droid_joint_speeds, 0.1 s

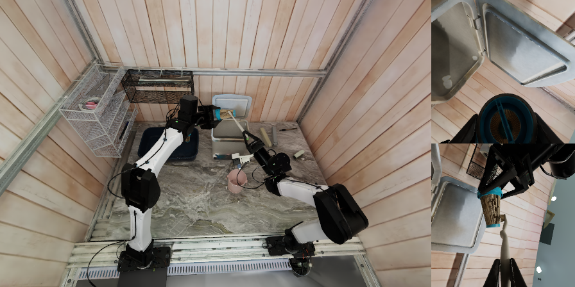R joints 20 83 33 70 -11 -116, 386 -135 307, 81 49 31, -49 28 83, 9. L joints -26 118 114 -16 28 -113, 510 -30 309, 54 -78 -32, 59 8 80, 56. Camera -92 52 865, 61 -8 -79, -9 -100 3

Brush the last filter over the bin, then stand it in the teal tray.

[0.09, 0.01, 0.01, 0.20, -0.10, 0.02, 1.00, -0.03, -0.01, -0.02, 0.09, -0.24, 0.09, 0.83]
